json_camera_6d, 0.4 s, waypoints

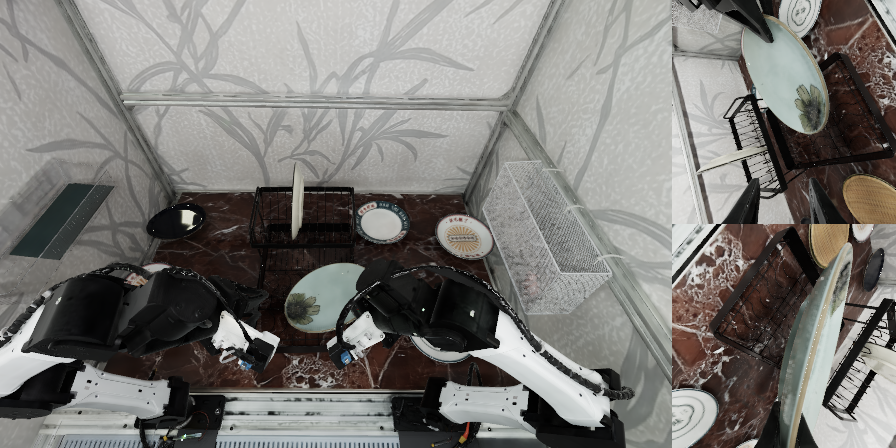R 43 169 610, -45 19 87, -56 -82 -11, 7. L -135 139 535, 56 4 83, -36 91 20, 35. Camera 883, 1 -64 -77
{"right": {"position": [0.043, 0.169, 0.610], "rotation": [-0.697, 0.534, -0.479, -0.558, -0.823, -0.106], "gripper": 0.007}, "left": {"position": [-0.135, 0.139, 0.535], "rotation": [0.743, 0.415, -0.525, -0.364, 0.909, 0.203], "gripper": 0.035}}

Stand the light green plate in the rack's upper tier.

{"right": {"position": [0.020, 0.144, 0.586], "rotation": [-0.661, 0.525, -0.536, -0.482, -0.845, -0.233], "gripper": 0.000}, "left": {"position": [-0.135, 0.139, 0.535], "rotation": [0.742, 0.409, -0.532, -0.358, 0.912, 0.202], "gripper": 0.036}}
